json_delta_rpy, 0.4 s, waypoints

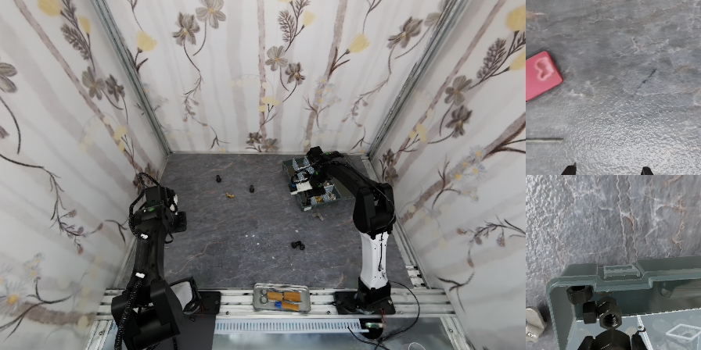R 415 -150 86, 5 16 -99, 97 22 8, 20. L 237 376 137, 37 5 -93, 17 -98 1, 40. Camera -130 69 884, 63 -1 -77, 0 -100 2

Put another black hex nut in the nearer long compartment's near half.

{"right": {"position": {"x": -4.7, "y": 5.3, "z": 11.5}, "rotation": {"roll": 2.1, "pitch": -1.3, "yaw": 3.3}, "grip": 0.00}, "left": {"position": {"x": 0.1, "y": 0.1, "z": 0.1}}}
